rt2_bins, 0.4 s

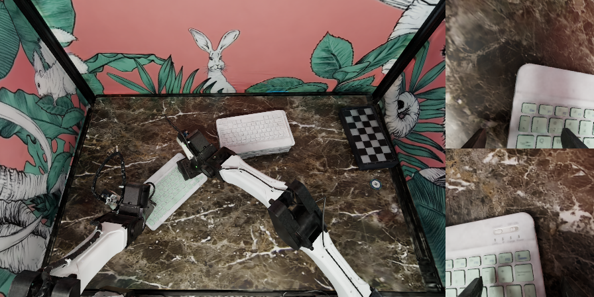R 430 165 22, 31 51 -80, 60 -76 -24, 67. L 270 318 23, 41 26 -87, 81 -55 22, 66. Camera 38 31 865, 48 2 -88, 0 -100 -2

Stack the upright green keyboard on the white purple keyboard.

0 121 124 116 121 136 127 69 121 125 121 125 136 126 69
